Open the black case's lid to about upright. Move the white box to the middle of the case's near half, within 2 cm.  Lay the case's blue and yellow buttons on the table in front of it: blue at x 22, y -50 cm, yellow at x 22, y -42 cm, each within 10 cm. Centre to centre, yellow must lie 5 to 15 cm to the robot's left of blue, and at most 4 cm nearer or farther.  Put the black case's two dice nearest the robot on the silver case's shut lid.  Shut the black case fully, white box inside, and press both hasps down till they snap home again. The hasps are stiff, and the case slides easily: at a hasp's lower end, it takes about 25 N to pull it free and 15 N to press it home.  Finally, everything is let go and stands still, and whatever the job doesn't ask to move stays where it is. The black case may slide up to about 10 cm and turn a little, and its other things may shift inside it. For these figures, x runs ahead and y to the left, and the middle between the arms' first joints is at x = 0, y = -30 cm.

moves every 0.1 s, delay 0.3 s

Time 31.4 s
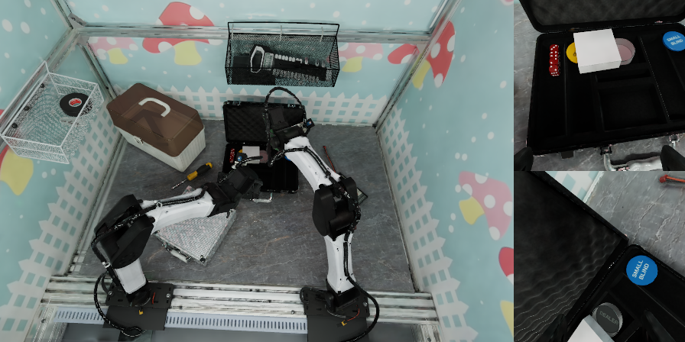C558 R534701409518577561551546427057 L495711375514566573598499482097

R506512491491509508500 L501508530498492501500
R507514489489511510500 L499510527497492502500
R506517488487513513500 L500511527497492502500
R507520488485515516500 L502509530498492502500
R509524487484516518500 L498510525498492502500
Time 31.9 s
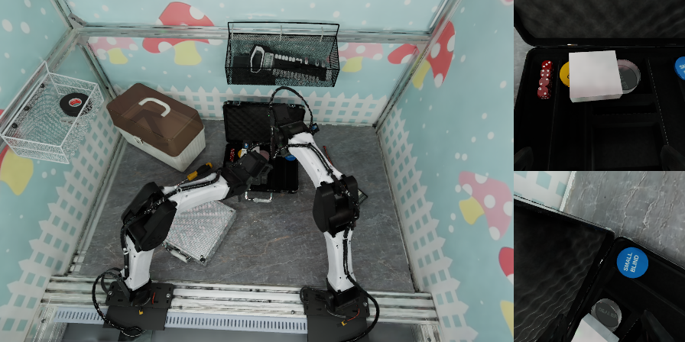C558 R535703408514583554538545419057 L500714388509568573600497491097

R508529489484516517500 L493509515498493503500
R506530491485514516500 L493507510498494503500
R502526494488511513500 L493505507499496503500
R499522495491508508500 L492505505499496503500
R498517497494505504500 L491505504500497503500
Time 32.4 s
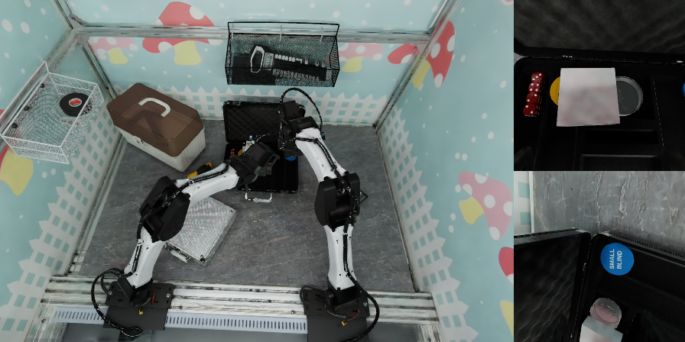C558 R539710408503592540512539409057 L504716397504570571600497497097

R498513499496503502500 L492504504500497503500
R499513500496502501500 L492504504500497503500
R500512501497502500500 L492504504500497502500
R501512501497502499500 L493503503500497502500
R502512500497502499500 L496502502
